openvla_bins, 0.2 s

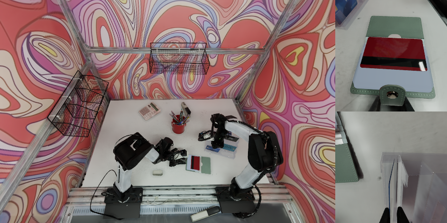R 303 229 887, -4 73 68, 30 -64 71, 10. L 105 316 873, 85 40 34, -9 76 -65, 21. Camera 888, 1 -63 -77

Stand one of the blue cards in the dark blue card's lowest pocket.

128 124 121 135 130 127 27 128 128 128 128 128 128 39
